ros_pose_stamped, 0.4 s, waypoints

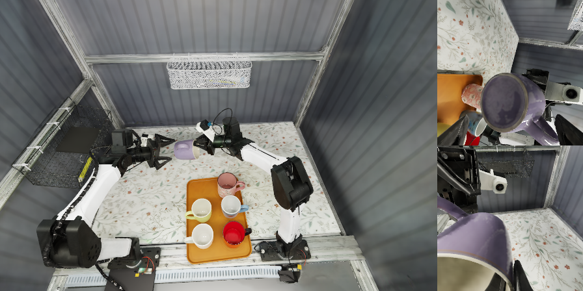R 394 51 255, 16 97 -20, 99 -17 -3, 6. L 345 151 269, 45 -80 -40, 27 -31 91, 90. Camera -142 -37 874, 64 -2 -77, -4 -100 -1
right_pose: {position: {x: 0.3937, y: 0.0510, z: 0.2549}, orientation: {x: -0.597, y: -0.493, z: -0.477, w: 0.416}}
right_gripper: {position: 0.0060}
left_pose: {position: {x: 0.3447, y: 0.1515, z: 0.2686}, orientation: {x: 0.801, y: 0.243, z: 0.115, w: 0.535}}
left_gripper: {position: 0.0905}

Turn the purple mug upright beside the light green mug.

right_pose: {position: {x: 0.3664, y: 0.0567, z: 0.1885}, orientation: {x: -0.783, y: -0.490, z: -0.292, w: 0.249}}
right_gripper: {position: 0.0000}
left_pose: {position: {x: 0.3583, y: 0.2191, z: 0.2391}, orientation: {x: 0.900, y: 0.141, z: 0.296, w: 0.287}}
left_gripper: {position: 0.0908}
